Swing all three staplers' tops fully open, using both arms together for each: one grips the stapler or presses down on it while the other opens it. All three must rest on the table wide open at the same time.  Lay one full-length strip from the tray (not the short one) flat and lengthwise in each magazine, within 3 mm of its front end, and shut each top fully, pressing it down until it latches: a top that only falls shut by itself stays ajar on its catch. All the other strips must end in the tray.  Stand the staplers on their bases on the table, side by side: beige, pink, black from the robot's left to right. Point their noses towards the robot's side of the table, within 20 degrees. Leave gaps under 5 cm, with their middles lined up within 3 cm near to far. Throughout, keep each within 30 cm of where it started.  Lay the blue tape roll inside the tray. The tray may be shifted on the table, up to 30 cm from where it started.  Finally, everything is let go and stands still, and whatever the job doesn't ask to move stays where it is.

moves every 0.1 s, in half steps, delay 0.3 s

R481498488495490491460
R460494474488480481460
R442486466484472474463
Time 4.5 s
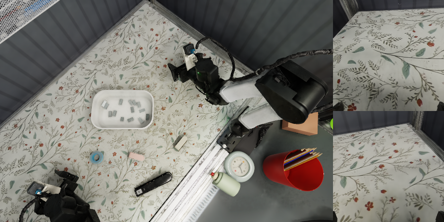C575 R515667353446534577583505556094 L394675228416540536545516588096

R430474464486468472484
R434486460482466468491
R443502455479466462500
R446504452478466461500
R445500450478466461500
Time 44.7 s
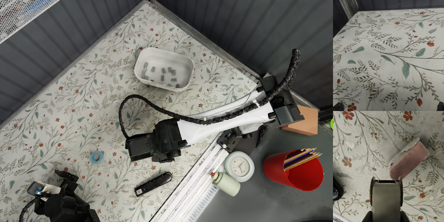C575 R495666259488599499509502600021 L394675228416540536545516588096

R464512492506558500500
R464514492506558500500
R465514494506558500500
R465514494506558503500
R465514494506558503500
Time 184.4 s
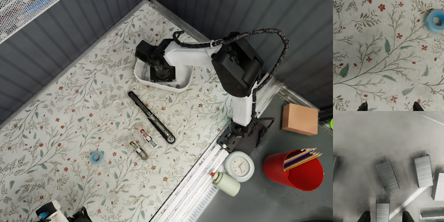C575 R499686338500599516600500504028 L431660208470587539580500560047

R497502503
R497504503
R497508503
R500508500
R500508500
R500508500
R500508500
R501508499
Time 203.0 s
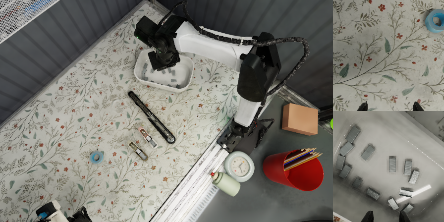C575 R499662342492598520594500535022 L431660208470587539580500560047

R496558517493498501500
R498558515493498501500
R498554513493498498500
R498554510493498498500
R498554510493498498500
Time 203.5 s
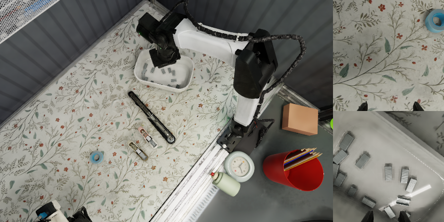C575 R500665345493598519594500535022 L431660208470587539580500560047

R501554510494498500500
R502554511493498498500
R502550509493498498500
R500542506493498501500
R500538503493498501500
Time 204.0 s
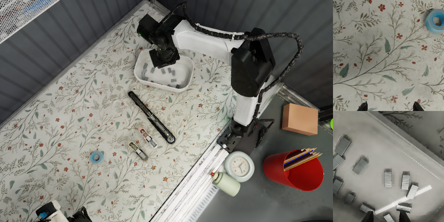C575 R500668347493598519594500534022 L431660208470587539580500560047

R500538503494498500500
R501536501493498498500
R501536501493498498500
R501532501493498498500
R501522501
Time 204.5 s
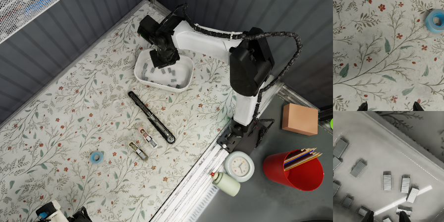C575 R500670348492598518594501534022 L431660208470587539580500560047

R499508501
hold
hold
hold
hold
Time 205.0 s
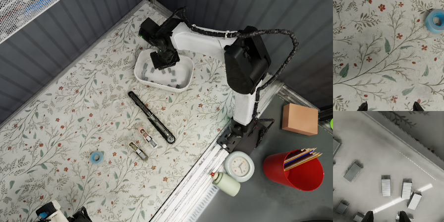C575 R500674348493599515594501535022 L431660208470587539580500560047

R500516500
R499532501500498500500
R500532500
R499534501
R496530504
R494528505
R496526504501498501500
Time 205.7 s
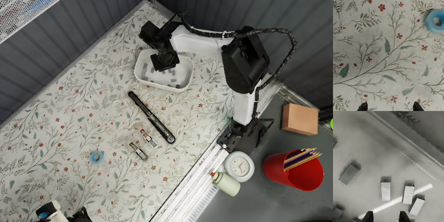C575 R500678347493599515593501536022 L431660208470587539580500560047

R496522504
R496520504
R497520503
R499522501
R500518500
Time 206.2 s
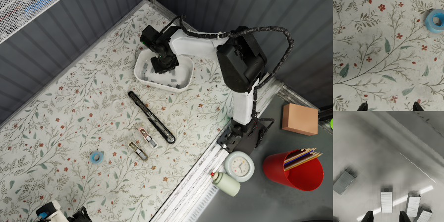C575 R499683348492599515593502537022 L431660208470587539580500560047

R499516501
R499510501
R500508500
R500506500
R501504499
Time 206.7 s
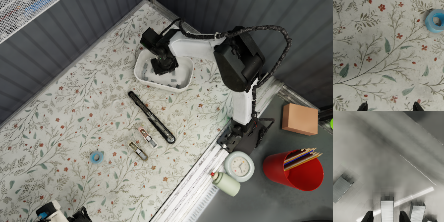C575 R499685348492598515593502537022 L431660208470587539580500560047

hold
hold
R501504499
R501504499
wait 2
R500492500
R500482500
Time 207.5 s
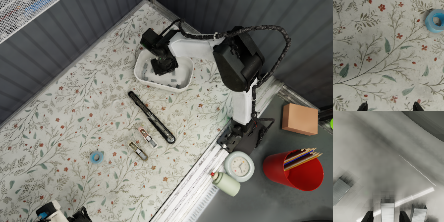C575 R499686348492598515593502537022 L431660208470587539580500560047

R500480500
R500476500
R499476501
R496476504
R494476505
R494476505
R493482507
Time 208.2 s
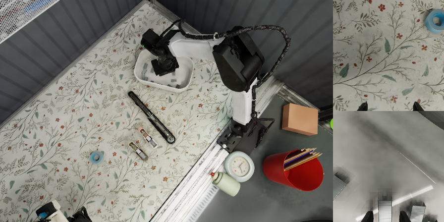C575 R500686347494599514593501537023 L431660208470587539580500560047

R493488507
R493494507
R493498507
R493500507
R494500505
R496500504
R497502503
hold
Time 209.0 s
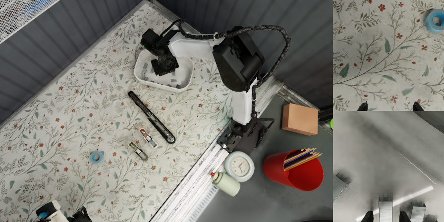C575 R500686348493599515593501537023 L431660208470587539580500560047

hold
hold
R500502500500500500486
R501502499499500499486
R501502499499500499492
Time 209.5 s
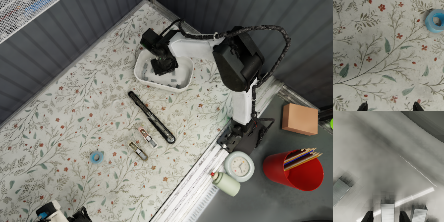C575 R499686348492598516593502537023 L431660208470587539580500560047

hold
hold
hold
hold
hold
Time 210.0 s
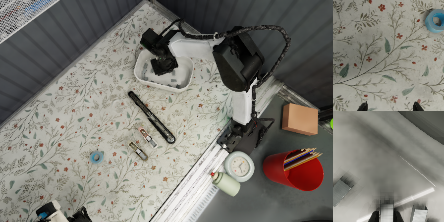C575 R499686348492598516593502537011 L431660208470587539580500560047

R503484497
R503468497
R503438494
R500410494
R499388496
R500374492505500506500
R502384490505500506500
R503402489505500506500
R503434489
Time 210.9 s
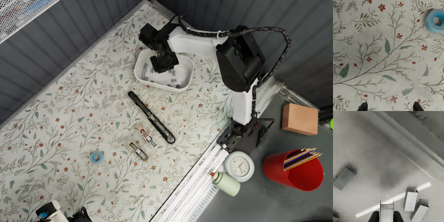C575 R500677348495599513593500537011 L431660208470587539580500560047

R505454490
R500460494504500504500
R496458498505500506500
R492458500507500507500
R490458501508500509500
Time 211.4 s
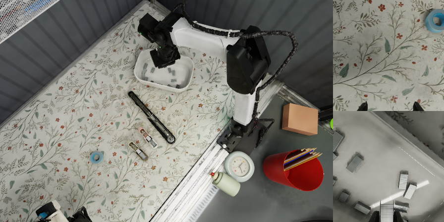C575 R501670346496599512593499537011 L431660208470587539580500560047

R493464501507500507500
R494472500505500506500
R494486500
hold
R499504499
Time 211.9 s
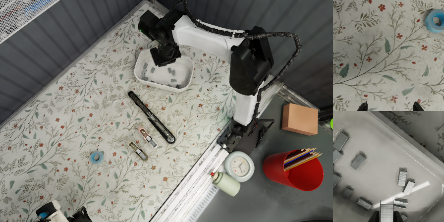C575 R501665347493599515593501537011 L431660208470587539580500560047

R500504500
R501504501
R501504501
R501504501
R501504501
R501504501
R501504501
R501504501
R501504501
R501504501
R501504501
R500504500
R500504500
R500504500
R497504470503496500500
R493504442504492499500
R490502415506488500500
R488488433507492505500
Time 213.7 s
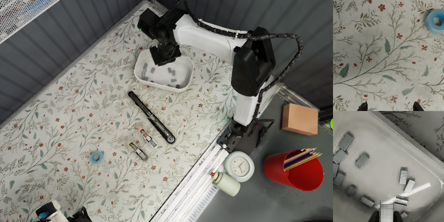C575 R500664346492599515593501537011 L431660208470587539580500560047

R489482440508494506500
R489486437510494505500
R493492423510492502500
R493492436507494502500
R492490440507494505500
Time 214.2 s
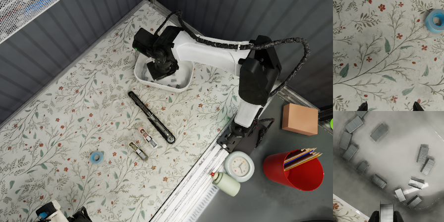C575 R498666331493598517590499545011 L431660208470587539580500560047

R492492437508496503500
R496494423508494503500
R493492436508494503500
R496492439507496505500
R496492439508496503500
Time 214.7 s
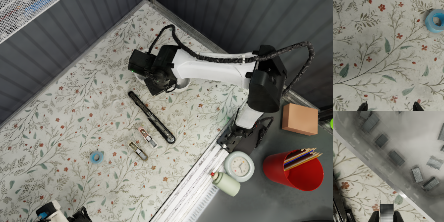C575 R495666316491598520585497552011 L431660208470587539580500560047

R497494425508494503500
R498494438507494502500
R500494441507496502500
R499494439507496502500
R500494428508494500500
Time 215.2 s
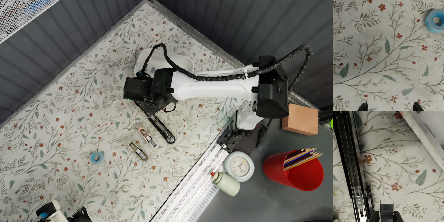C575 R493666300488597522580496560011 L431660208470587539580500560047

R502494439507496499500
R503496444507496499500
R499496442510498499500
R496496433510496499500
R493498442509496498500
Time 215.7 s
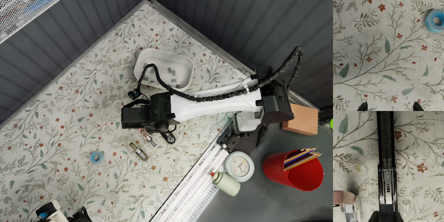C575 R491665286485596524576496565011 L431660208470587539580500560047

R495510459509498498500
R497518470507500496500
R497522473507500496500
R494520473506500497500
R494516478
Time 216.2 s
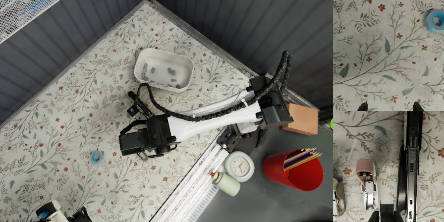C575 R490665275483595526573494568011 L431660208470587539580500560047

R492508488504500502500
R492508494
R492512497
R493518495
R496524496
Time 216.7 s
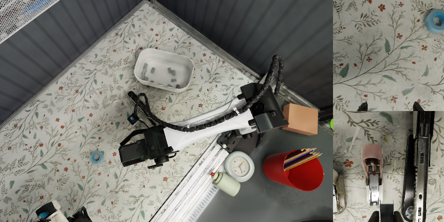C575 R490669270484595527572492569011 L431660208470587539580500560047

R499526496506500497500
R503522500506502497500
R507518502506502497500
R510516505506502495500
R510516505506500495500
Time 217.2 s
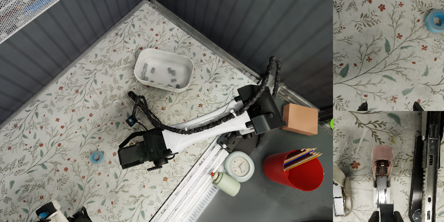C575 R488670268482595527572494569011 L431660208470587539580500560047

R508514506506500495500
R510514505506500495500
R508512503504500496500
R506508503
R503504503
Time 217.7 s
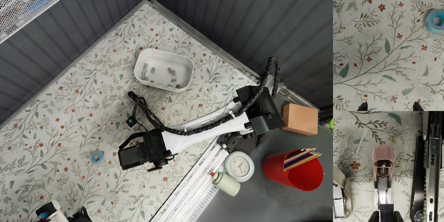C575 R488671268483594528572493569011 L431660208470587539580500560047

hold
hold
hold
hold
R500518497
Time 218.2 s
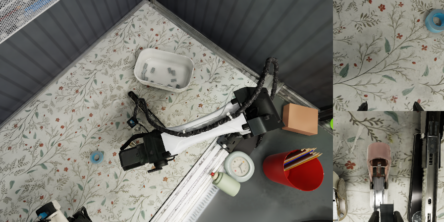C575 R489672269484594529572491569011 L431660208470587539580500560047

R502536493500498500500
R500542492
R496536490
R492522491
R490514492
R492512494
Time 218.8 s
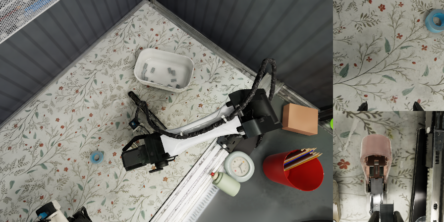C575 R490678268486594530571489569011 L431660208470587539580500560047

R496512496
R497512497
R499508496
R497506494
R496504493
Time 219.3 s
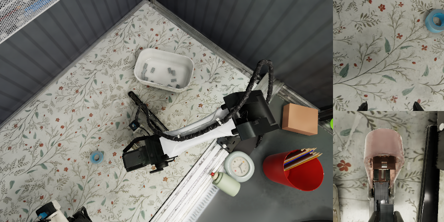C575 R489681268483594529572491569011 L431660208470587539580500560047

R496504493
R495502491
R492500491
R491500490
R486498488
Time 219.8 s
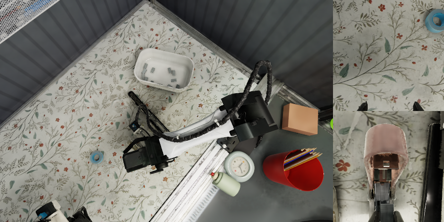C575 R489682268484594530571490569011 L431660208470587539580500560047

R485498486
R488500487
R488498487
R492500488
R496500487
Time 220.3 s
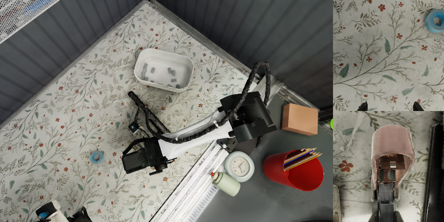C575 R488682267483594530571490569011 L431660208470587539580500560047

R499498487
R501498486
R501498486
R502498487
R501498489
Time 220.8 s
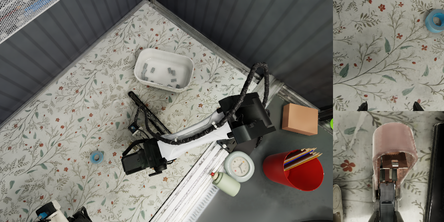C575 R488682266483594531572490569011 L431660208470587539580500560047

R502498490
R502498490
R500498492
R500498492
R502498493
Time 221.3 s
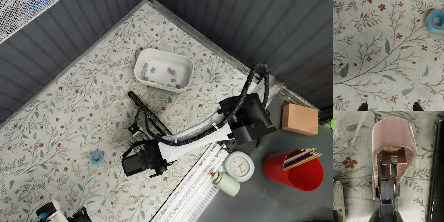C575 R488682265483594530572491569011 L431660208470587539580500560047

R500498494
R500498494
R502498496
R502498496
hold
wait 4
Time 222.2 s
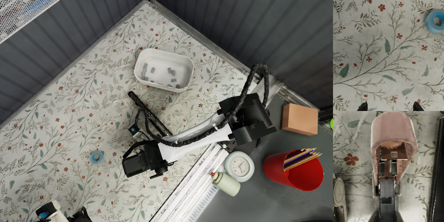C575 R489682265483594529571491569011 L431660208470587539580500560047

R497498500500500500513
R497498500500500500513
R497498500500500500509
R496496501
R496496501
R496498501
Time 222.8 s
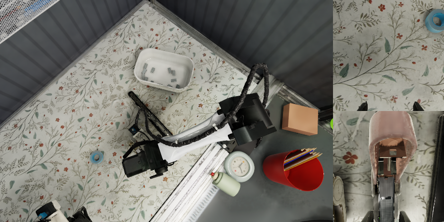C575 R489682265484594529571491569022 L431660208470587539580500560047

hold
hold
R500498503
R501496504
R501488501
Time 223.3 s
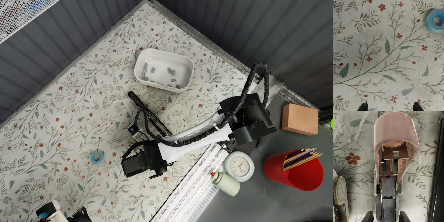C575 R488682264484594529571491570022 L431660208470587539580500560047

R500480503
R500458503
R501440501
R503416530499504501500
R506398557500508503500
R507412583497518503500
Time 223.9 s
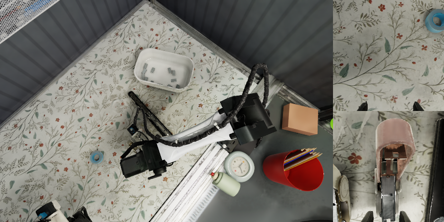C575 R488679264484594529571490569022 L431660208470587539580500560047

R509438597496526501500
R513468580496522498500
R512488573496524498500
R505490574493526501500
R500488572493528504500
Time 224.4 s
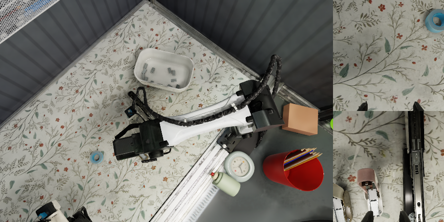C575 R487666276485594530579493561022 L431660208470587539580500560047

R499488579493532507500
R499490579493534507500
R498494572493532507500
R496496576494534505500
R496500579493536504500
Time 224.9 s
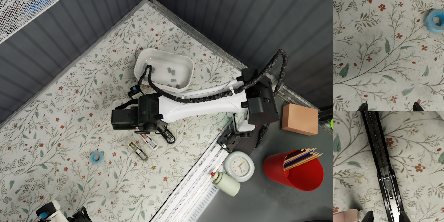C575 R488665293492595529590494544022 L431660208470587539580500560047

R498506572493532501500
R499510576492534500500
R500510578490536501500
R499508571491534502500
R502508577491536502500
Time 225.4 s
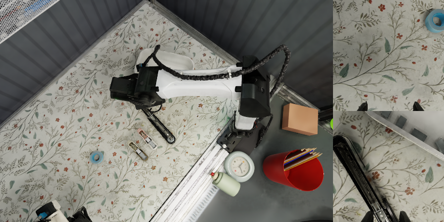C575 R487663308494596528597499524022 L431660208470587539580500560047

R502508577491536502500
R499508571493534501500
R503510575492536500500
R503510575490536501500
R505510571490534501500
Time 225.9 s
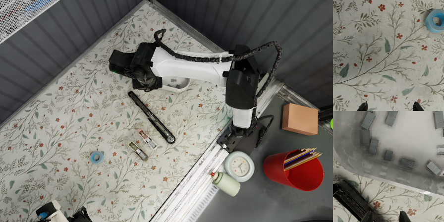C575 R486663326499597525600502499022 L431660208470587539580500560047

R507510574490536501500
R506510567490534498500
R505510560490530498500
R509526540492522497500
R513538521492516497500
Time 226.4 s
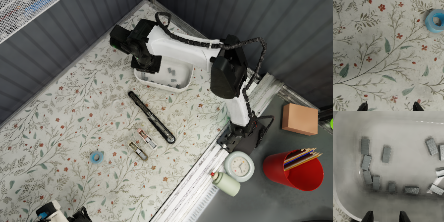C575 R485663341501598521597504477022 L431660208470587539580500560047

R511544509493512498500
R507544507493508498500
R507546510496508498500
R504542510496506498500
R507540510496506498500
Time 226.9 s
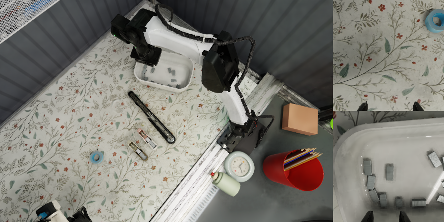C575 R485666347503598519595503468022 L431660208470587539580500560047

R504540510496506498500
R507542510496506498500
R507542510496506498500
R507536507496506498500
R507528507
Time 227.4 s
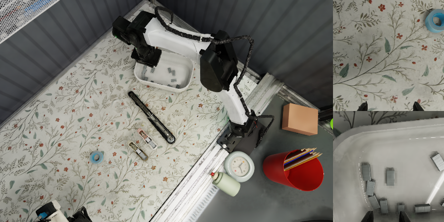C575 R485669348503598518594503466022 L431660208470587539580500560047

R507526505
R507524505
R508524503
R508524503
R508522503
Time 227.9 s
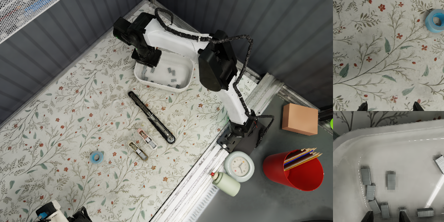C575 R485671349503598518594503465022 L431660208470587539580500560047

R504514502
R500506500
hold
hold
hold
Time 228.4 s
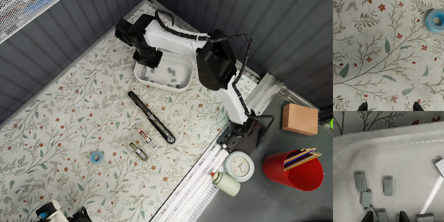C575 R486674349505599516593502463022 L431660208470587539580500560047

hold
R501516499
R503532500
R501528501
R497526506501498501500
R494524508
R497526506
